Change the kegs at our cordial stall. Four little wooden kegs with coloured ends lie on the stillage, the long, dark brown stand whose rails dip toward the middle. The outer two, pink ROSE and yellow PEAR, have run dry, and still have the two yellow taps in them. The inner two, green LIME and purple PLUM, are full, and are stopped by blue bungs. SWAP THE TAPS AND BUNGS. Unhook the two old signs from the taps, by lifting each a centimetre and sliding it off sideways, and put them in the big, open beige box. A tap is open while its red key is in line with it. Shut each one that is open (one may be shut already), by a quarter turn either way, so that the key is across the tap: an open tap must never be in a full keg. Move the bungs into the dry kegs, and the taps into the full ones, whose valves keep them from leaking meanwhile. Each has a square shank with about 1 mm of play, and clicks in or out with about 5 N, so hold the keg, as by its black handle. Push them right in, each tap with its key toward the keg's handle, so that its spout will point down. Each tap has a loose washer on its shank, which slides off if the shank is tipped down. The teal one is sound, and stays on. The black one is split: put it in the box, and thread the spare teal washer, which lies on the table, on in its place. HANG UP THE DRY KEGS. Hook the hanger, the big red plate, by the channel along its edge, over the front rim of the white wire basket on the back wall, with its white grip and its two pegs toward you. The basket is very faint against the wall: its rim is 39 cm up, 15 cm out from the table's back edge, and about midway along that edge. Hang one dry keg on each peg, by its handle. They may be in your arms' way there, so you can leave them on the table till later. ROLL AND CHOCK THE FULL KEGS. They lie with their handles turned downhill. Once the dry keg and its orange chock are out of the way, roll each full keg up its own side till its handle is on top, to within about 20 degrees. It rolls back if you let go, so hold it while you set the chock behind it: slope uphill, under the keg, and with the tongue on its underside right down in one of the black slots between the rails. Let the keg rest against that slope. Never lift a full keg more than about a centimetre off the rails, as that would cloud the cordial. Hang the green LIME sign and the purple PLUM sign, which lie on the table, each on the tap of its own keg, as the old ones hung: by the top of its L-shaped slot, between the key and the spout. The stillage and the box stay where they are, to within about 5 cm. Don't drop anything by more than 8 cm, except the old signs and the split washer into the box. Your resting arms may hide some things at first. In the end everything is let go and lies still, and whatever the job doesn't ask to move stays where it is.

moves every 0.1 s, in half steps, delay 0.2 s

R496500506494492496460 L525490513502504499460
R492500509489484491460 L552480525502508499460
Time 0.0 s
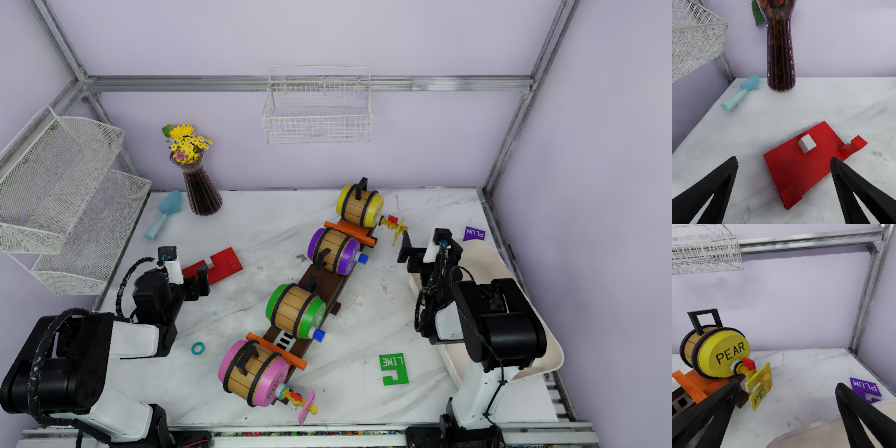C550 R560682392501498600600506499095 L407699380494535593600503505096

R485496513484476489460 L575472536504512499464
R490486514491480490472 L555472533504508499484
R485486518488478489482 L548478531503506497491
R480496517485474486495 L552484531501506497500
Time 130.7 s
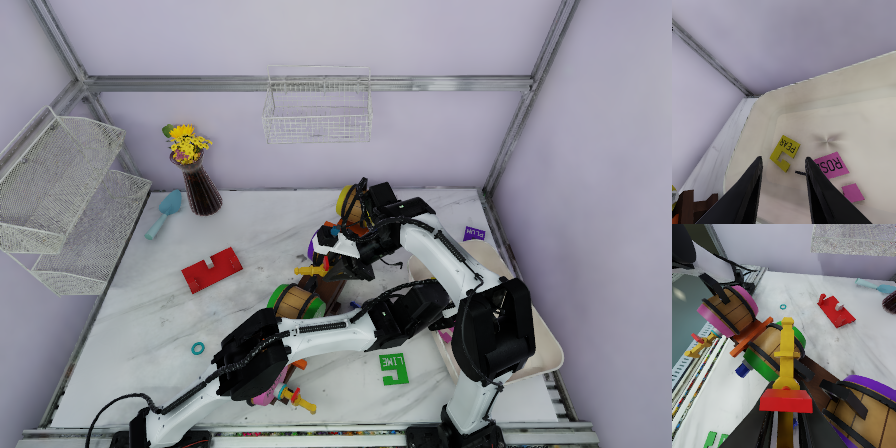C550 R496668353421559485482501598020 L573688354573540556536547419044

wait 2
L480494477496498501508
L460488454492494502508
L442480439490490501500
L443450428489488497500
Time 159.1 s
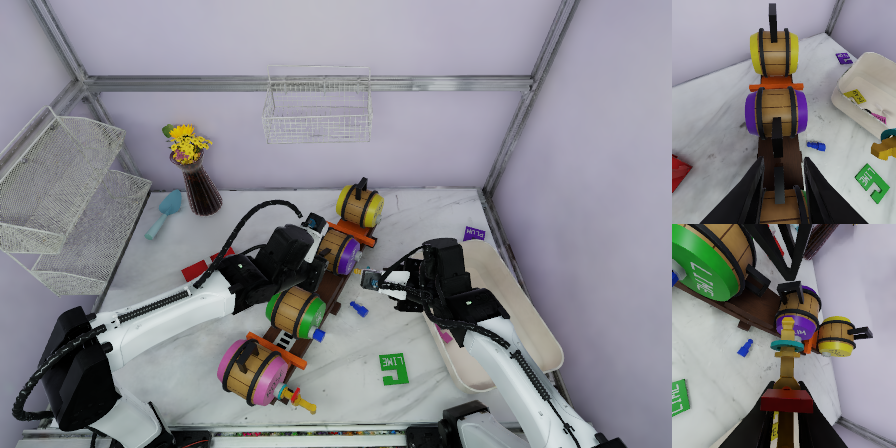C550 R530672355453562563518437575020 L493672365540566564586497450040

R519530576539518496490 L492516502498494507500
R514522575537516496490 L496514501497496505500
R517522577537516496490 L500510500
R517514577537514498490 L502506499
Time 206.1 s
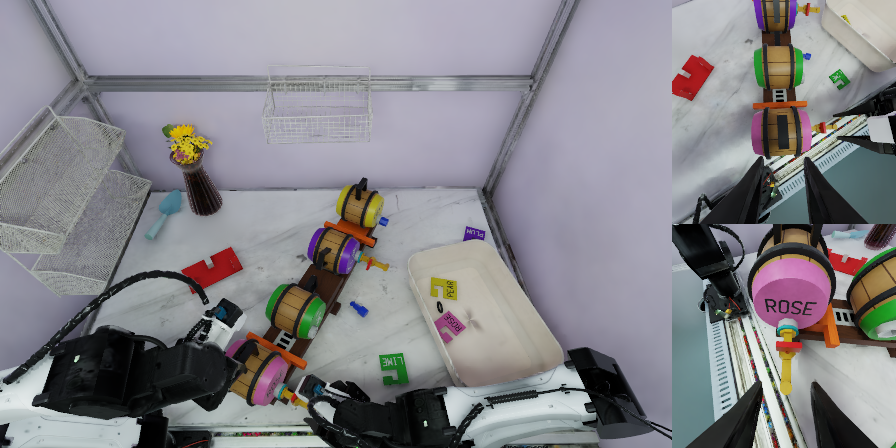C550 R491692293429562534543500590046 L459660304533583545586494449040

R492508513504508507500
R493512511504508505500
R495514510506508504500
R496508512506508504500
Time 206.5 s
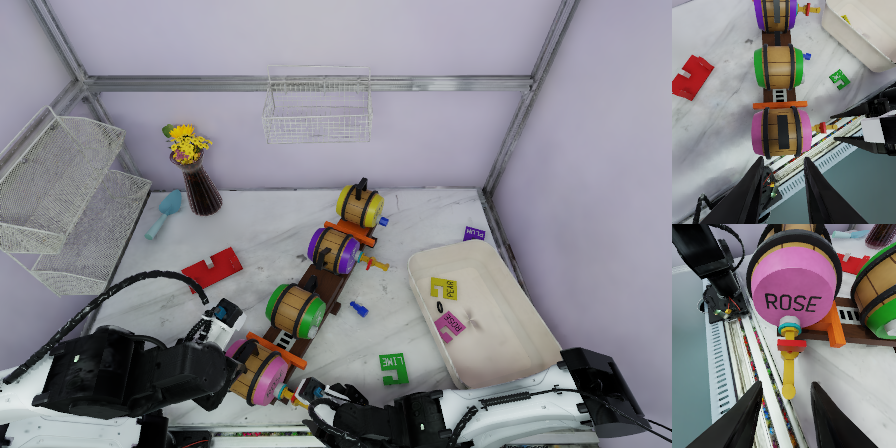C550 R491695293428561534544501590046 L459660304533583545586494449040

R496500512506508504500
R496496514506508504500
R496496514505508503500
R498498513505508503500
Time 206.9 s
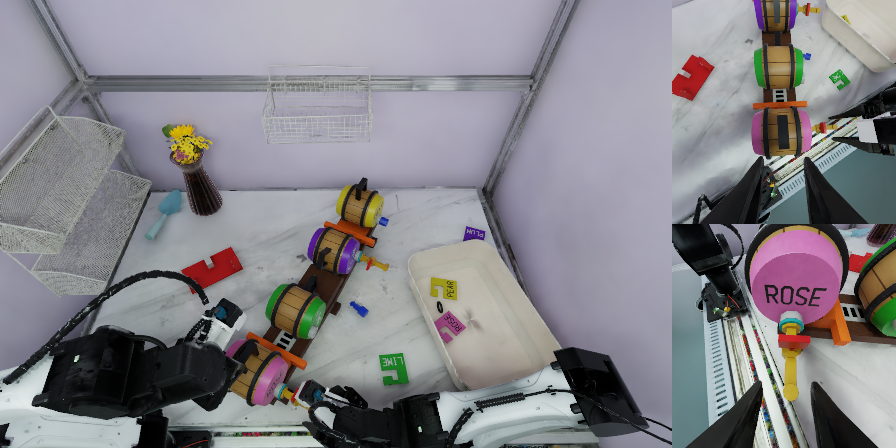C550 R490696292428560534544501590046 L459660304533583545586494449040

R498498513505508503500
R497498511505506503500
R501498508
R501500504
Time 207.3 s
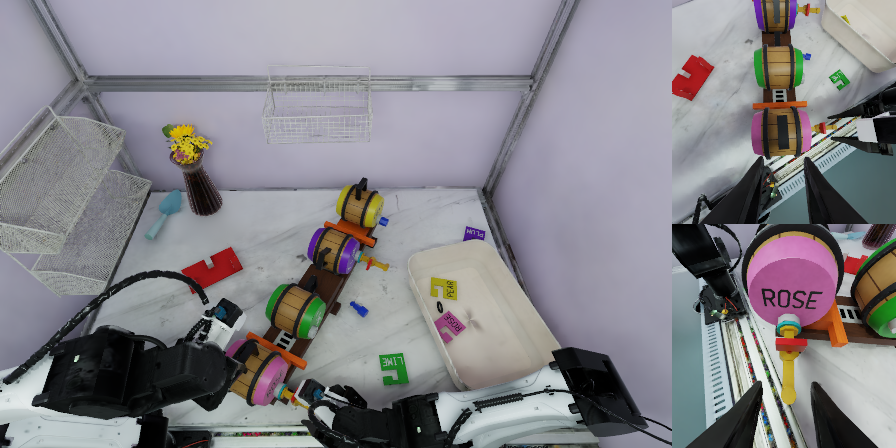C550 R490696293428559537546500589046 L459660304533583545586494449040

hold
hold
hold
hold
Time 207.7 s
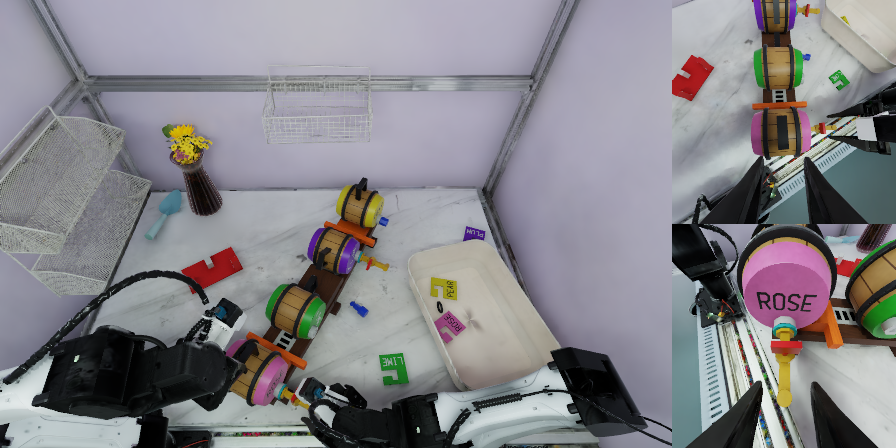C550 R490696294428558539547499588046 L459660304533583545586494449040

R483506506497498503500 L504514507497498505500
R468510512494496506500 L509526514496494508500
R470510510493496504500 L508524512496496508500
R467504509492494509500 L512522511496498508500
R463498504493492511500 L514520510496500508500
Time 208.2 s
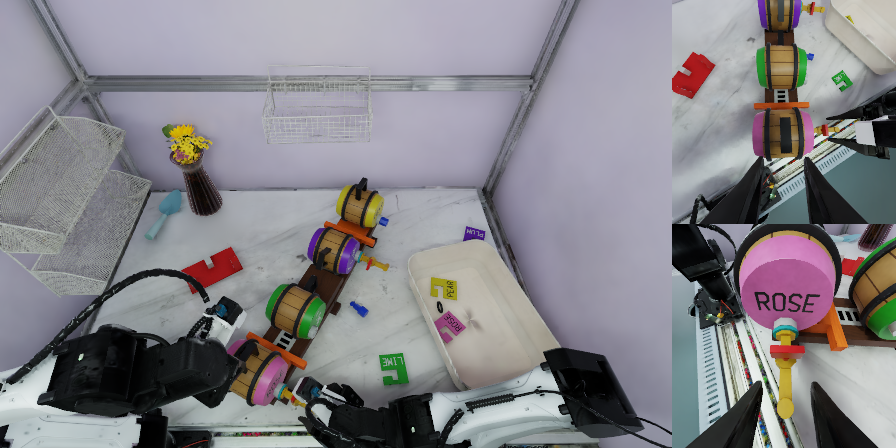C550 R488698295429559538548501588046 L459661306531584545587494451040

R464500506493492511500 L512522511496498508500
R470500504494492508500 L509518508496500508500
R479496499496492508500 L508516506496500506500
R485494499497494505500 L508516506496500506500
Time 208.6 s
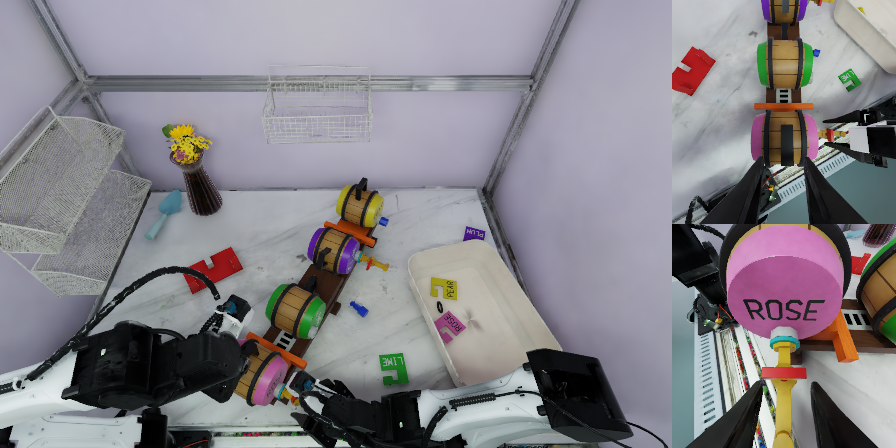C550 R484699297426557536547505588046 L460665308526586543589497454040

R491496499 L506516506497500505500
R494498500 L506518506498500507500
R496500499 L507518508496500508500
L506514506497500505500
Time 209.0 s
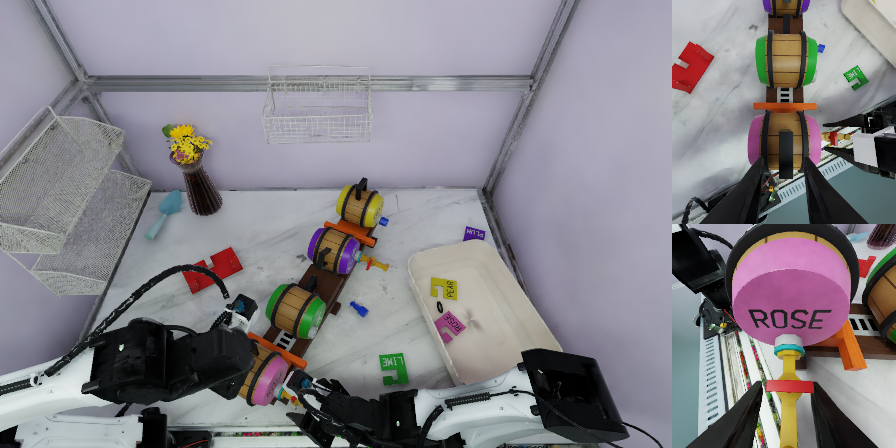C550 R482699297425556534545507589046 L461667309524587542589498455040

L505508503
L504504499
R498496501
R498496501
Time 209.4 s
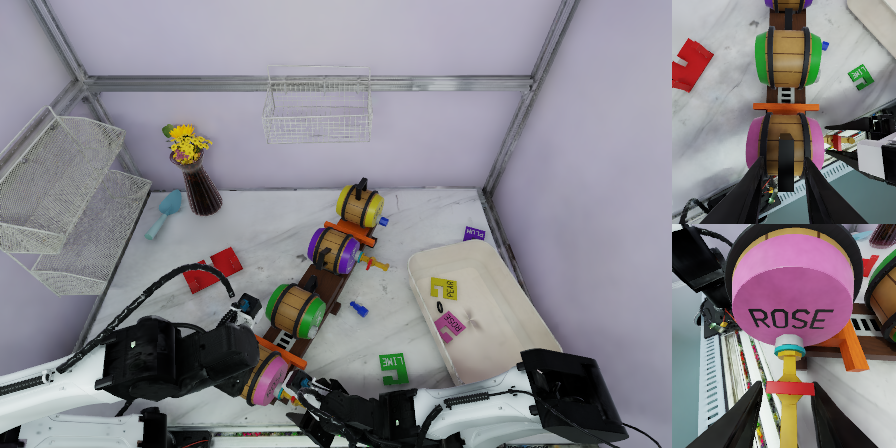C550 R482699296424556533544507589046 L462669310522588542590499456040

R498496501
R498496501
R498496501
R498496501
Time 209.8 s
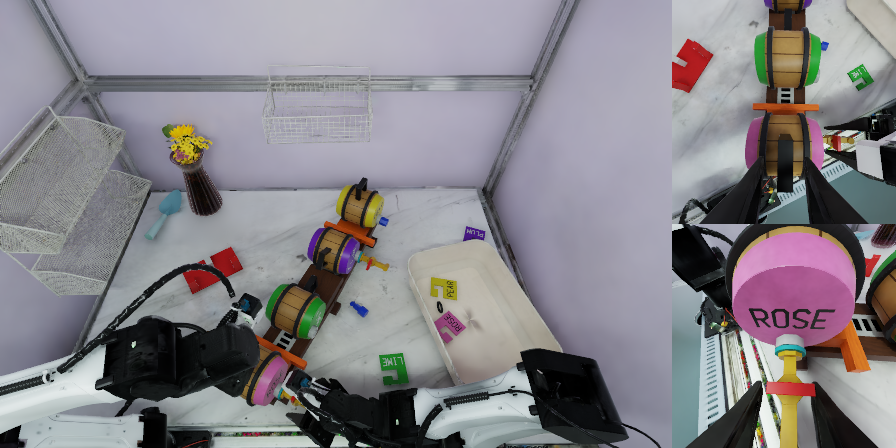C550 R482699296424557533544507590046 L462669310521588541590499456040

R498496501
hold
hold
hold
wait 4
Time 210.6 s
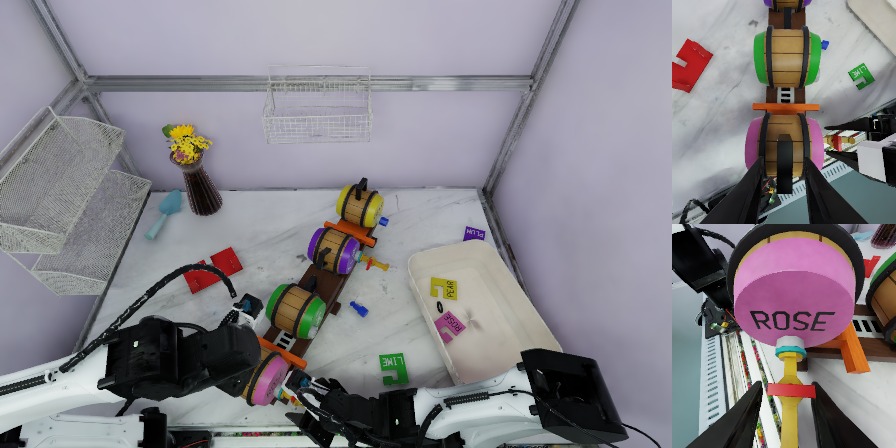C550 R482699296424556533544507590046 L462669310521589541589499455040

hold
R500500500500500500460 L498500501500500500460
R500500500500500500460 L498500501500500500460
R500500500500500500475 L500500500500500500484
R500500500500500500481 L499500498500500500487
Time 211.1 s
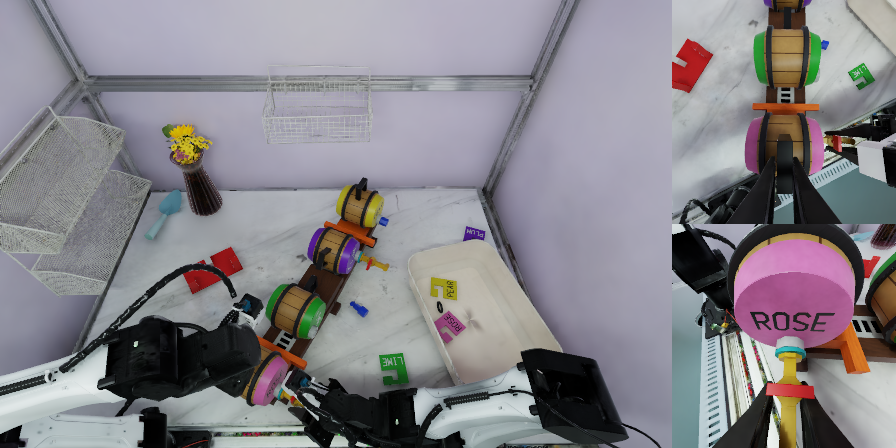C550 R482699297424556533544507589022 L462669310521589541589500455015

R500500500500500500481 L499500498500500500487
R500500500500500500481 L498500501500498500487
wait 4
R508514498500498494490 L481508500499500511490
R516526492498498488490 L464518499499498521490
R524538490499496484490 L451522499501498529490
R532550488497496478490 L439526499501500535490
R539554489498496475490 L431526502502498539490
R542560488497496472490 L425526503504498543490
R544560488497496472490 L427526503503498541490
R546560487497496472490 L427526503503498541490
R541546489498496480490 L441522500500498534490
R536534488499498485490 L455520498500500527490
R534536489499498485490 L456520500500500527490
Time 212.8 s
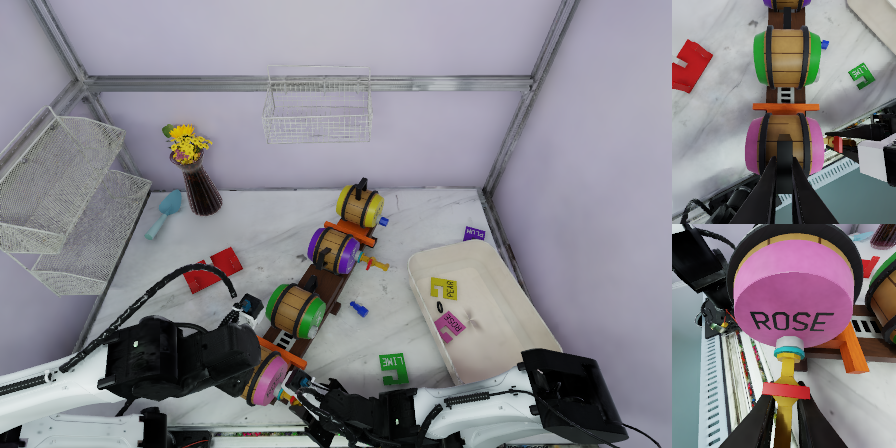C550 R482698296424557533544507590020 L462669310521589541589500455014

R529530493501500489490 L464516499501500521490
R523524494499500492490 L472512499499500517490
R520520496500502494490 L479510499500500513490
R518516496501502496490 L485508499499500511490
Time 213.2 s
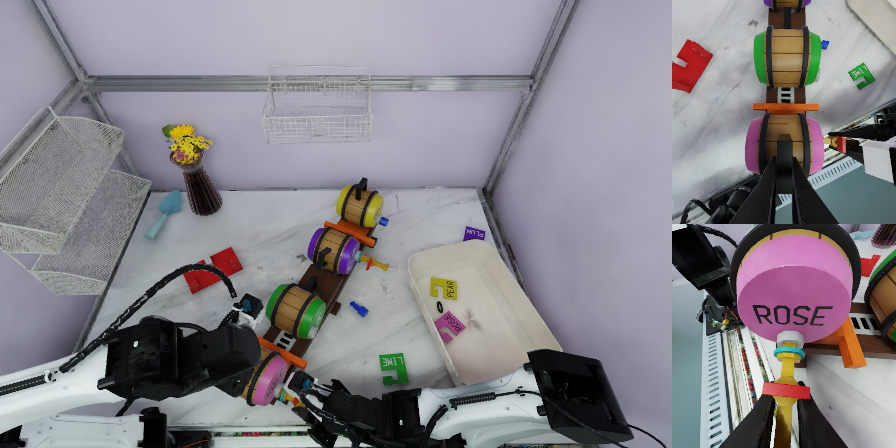C550 R483698296424557532543507590020 L462669310521589541589500455014

R514512498499502498490 L489504499500500506490
R512508498500502500490 L496502499499500504490
R510504499501504502490 L500500500500500500490
R508502499 L504498499
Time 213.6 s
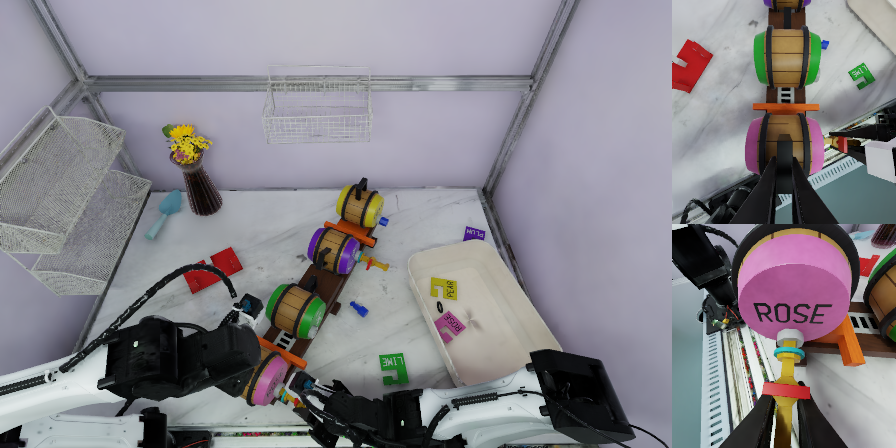C550 R484698296425557532543506590020 L462669310521589541589500455014

R508502499
R508504499
R508504499
R508504499
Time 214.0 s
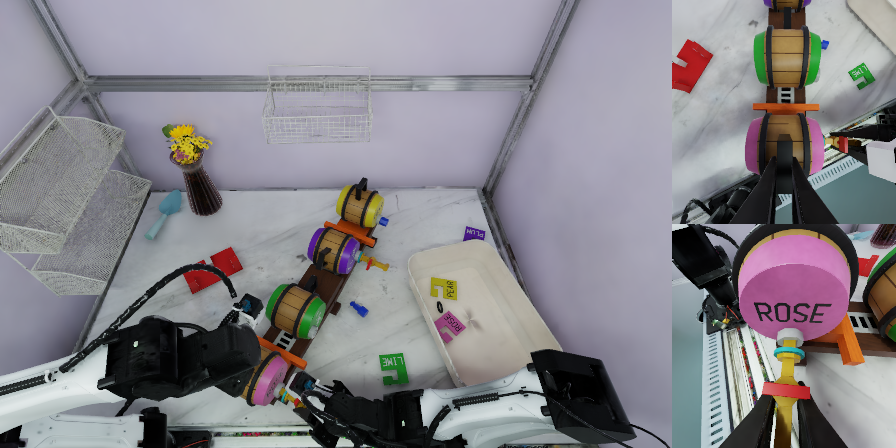C550 R484698296425557533544506590020 L462669310521589541589500455014

R508504499
R506504500
R504504501
R503504501
hold
